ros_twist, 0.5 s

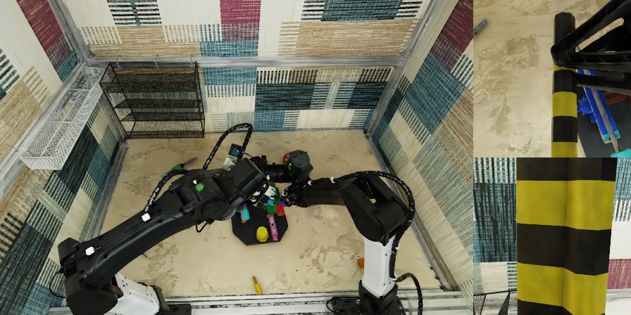R 335 63 245, -3 99 13, -4 -13 99, 36. L 245 89 303, 71 -3 -70, -22 -96 -19, 32. Camera -147 70 872, 65 -2 -76, -4 -100 -1

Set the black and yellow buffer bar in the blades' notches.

right_twist: {linear: {x: -0.001, y: 0.001, z: 0.001}, angular: {x: 0.00, y: 0.00, z: 0.00}}
right_gripper: {position: 0.021}
left_twist: {linear: {x: 0.052, y: -0.010, z: -0.040}, angular: {x: 0.07, y: 0.00, z: 0.00}}
left_gripper: {position: 0.031}
